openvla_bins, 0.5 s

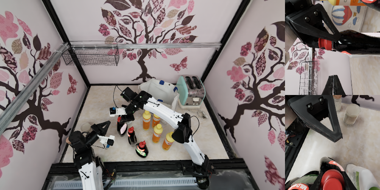R -137 158 718, -62 66 43, -32 -71 62, 31. L -210 170 700, 58 -57 59, -5 69 72, 0. Camera 856, 0 -64 -76

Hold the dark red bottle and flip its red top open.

128 138 140 129 128 128 0 139 130 129 127 143 148 0
